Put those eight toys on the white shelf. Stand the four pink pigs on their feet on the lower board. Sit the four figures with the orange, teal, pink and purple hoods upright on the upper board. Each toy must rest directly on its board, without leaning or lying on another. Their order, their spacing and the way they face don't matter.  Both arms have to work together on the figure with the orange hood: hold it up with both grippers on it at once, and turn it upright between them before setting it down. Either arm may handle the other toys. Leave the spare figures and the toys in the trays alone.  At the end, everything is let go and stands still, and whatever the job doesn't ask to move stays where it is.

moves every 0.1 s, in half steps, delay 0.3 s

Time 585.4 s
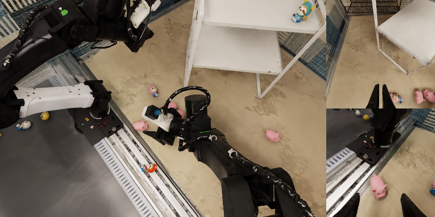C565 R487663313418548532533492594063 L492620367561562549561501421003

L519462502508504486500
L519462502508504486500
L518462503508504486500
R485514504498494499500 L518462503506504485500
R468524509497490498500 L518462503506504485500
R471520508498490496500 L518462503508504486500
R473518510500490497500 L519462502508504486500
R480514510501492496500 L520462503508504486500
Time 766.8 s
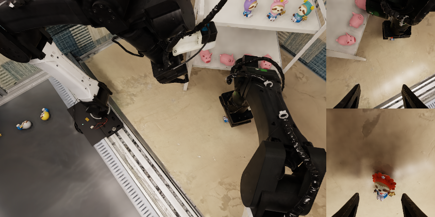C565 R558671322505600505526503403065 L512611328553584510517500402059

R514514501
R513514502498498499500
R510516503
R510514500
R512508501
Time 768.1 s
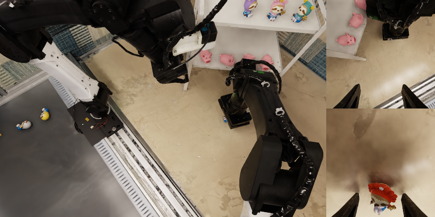C565 R558675321505600502527500404065 L512611328553584510517500402059

R504500501
R504500501
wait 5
R503500500500500500495
R502500501500500500495
R502500501500500500492
R500500500500500500492
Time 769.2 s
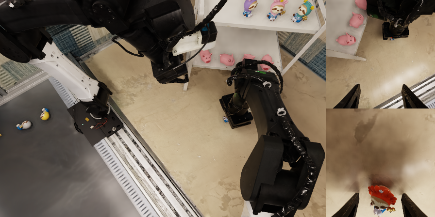C565 R559675321505600502527500404064 L512611328553584510517500402059

R500502500500500500492
R498502499500500500492
R498502499500500500492
R500502497498500499492
R500502497498500499492
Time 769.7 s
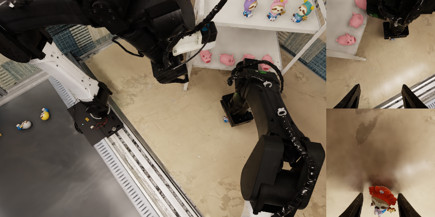C565 R560675322505600502527501404050 L512611328553584510517500402059

R500502497498500499492
R500502497498500499492
R500502497498500499492
R500502497498500499492
R500502497498500499492
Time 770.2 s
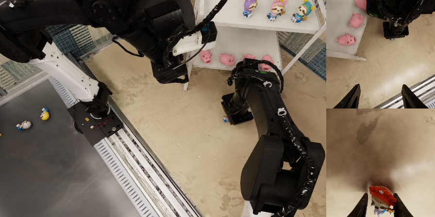C565 R560675322505600503527501404036 L512611328553584510517500402059

R500502497498500499492
R500502497498500499495
R500502497498500499495
R500488497503502500506 L502500497495502496500
R502476497 L503502492493504492500
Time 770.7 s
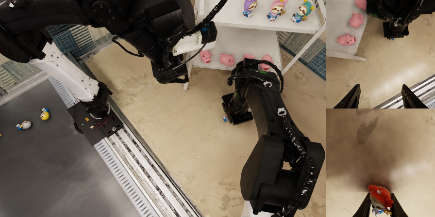C565 R560675322505600502527501404029 L512611328553584510517500402059

R499456494512500501500 L508502486488510483500
R494436491519498502500 L512494481480514473500
R486414482531494508500 L517484478477518460508
R480392483542492514500 L524478471473522452508
R474386488553488519500 L529476464474526448508
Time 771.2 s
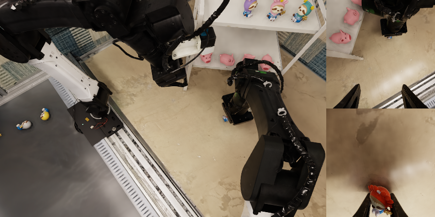C565 R559675321505600503527501404029 L511615326554584504515495401059

R469390492559486524500 L535472464475530446500
R460402490560482527500 L537468460477532443506
R456408489560480530500 L537464460480534440500
R453406493562478531500 L534460458482536437500
R453402493566478532500 L534454458483536435500
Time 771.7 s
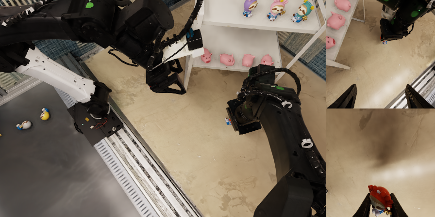C565 R556660312496597524530524407029 L512618323570570486502478402071

R453398493566476532500 L533448460487538433500
R452396491567476530500 L531446458491538431500
R449394492567474530500 L527444460495538429500
R447394488567474530500 L523442460497538428500
R446392485569472531500 L520438463501538426500
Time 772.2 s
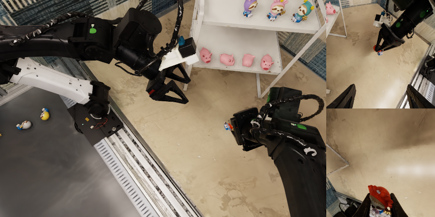C565 R551649305479585549529553420029 L516621317582547466479469407073

R448390483570472530500 L518436463503538425500
R447388481571472528500 L515436464506536425500
R445386477571472528500 L514440465509536424500
R445384474571472528500 L508440466513534425500
R447382471568472529500 L506440469515534424500
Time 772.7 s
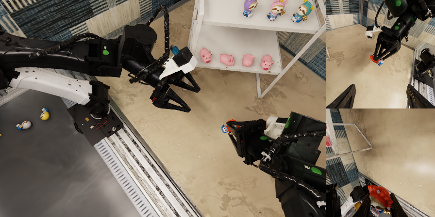C565 R544637299461562568523578442029 L520623312583521449454475415073

R458402479556476522500 L498436476513526435500
R461406478551476518500 L500438473514526438500
R462412477550476517500 L500440467514526441500
R465426476543480512500 L502452471513522452500
R470430477540482507500 L503458470510520460500
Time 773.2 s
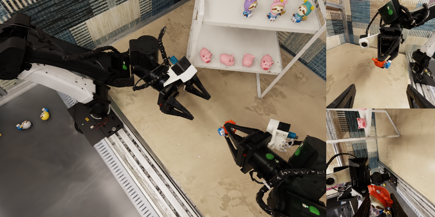C565 R539626295449534579513594468029 L523622307577501436436492424073

R474434481535484504500 L500452467509518462500
R477442480530484503500 L504456468508518466500
R480450480529486502500 L505454474507514470500
R482458481524488501500 L507450478506512472500
R483462482521488498500 L506452479505510476500
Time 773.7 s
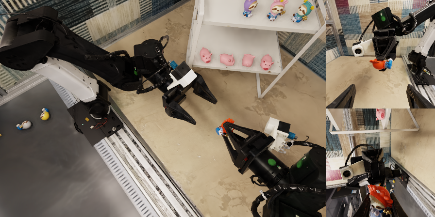C565 R536619294443520580507598481029 L526622302569495428428503431073

R485464484520488497500 L508460479504510481500
R485466484518490496500 L510464480503508482500
R485468484518490496500 L508468483502508484500
R486468485518490496500 L504468491502506484500
R486468485519490494500 L502466494503504482500
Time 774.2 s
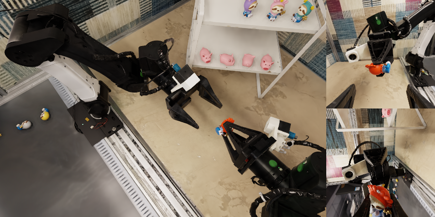C565 R535618293442516580505599484029 L528619299565492424424507435073

R485470484519490494500 L499464494503502482500
R486470485516490495500 L501466496502502484500
R486472485516490495500 L501466496502502484500
R486472485516490495500 L501466496502502484500
R486472485516490495500 L501466496502502484500
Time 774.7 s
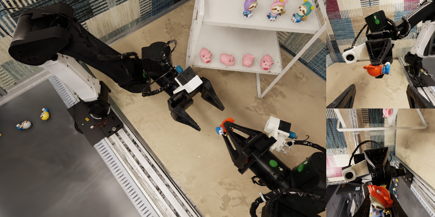C565 R535618293442516580505599484029 L528620298564492423424508436073

R486472485516490495500 L501466496502502484500
R486472485516490495500 L501466496502502484500
R487474488516492495500 L500470497502502487500
R490482490512494497500 L497480498503502490500
R494492495507498498500 L497490498502502494500
L497494498
L497494498
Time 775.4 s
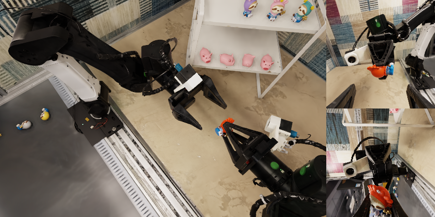C565 R534614292439512578507599491029 L529616298563490423424512436073

L497494498
L498496499
L498496499
L497496500
L497496500
